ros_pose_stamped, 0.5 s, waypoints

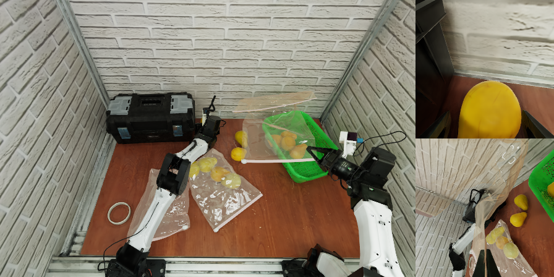R 312 -285 304, 77 61 -18, 19 -49 -85, 1. L 677 72 32, 89 14 -43, 15 -99 1, 80. Camera -120 64 895, 63 0 -78, 0 -100 1
right_pose: {position: {x: 0.3118, y: -0.2849, z: 0.3043}, orientation: {x: -0.755, y: 0.144, z: -0.418, w: 0.484}}
right_gripper: {position: 0.0013}
left_pose: {position: {x: 0.6765, y: 0.0716, z: 0.0322}, orientation: {x: -0.844, y: -0.067, z: -0.531, w: 0.038}}
left_gripper: {position: 0.0796}

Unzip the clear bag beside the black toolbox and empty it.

right_pose: {position: {x: 0.3119, y: -0.2850, z: 0.3042}, orientation: {x: -0.755, y: 0.145, z: -0.417, w: 0.484}}
right_gripper: {position: 0.0000}
left_pose: {position: {x: 0.6857, y: 0.0677, z: 0.0177}, orientation: {x: -0.850, y: -0.048, z: -0.523, w: 0.036}}
left_gripper: {position: 0.0364}
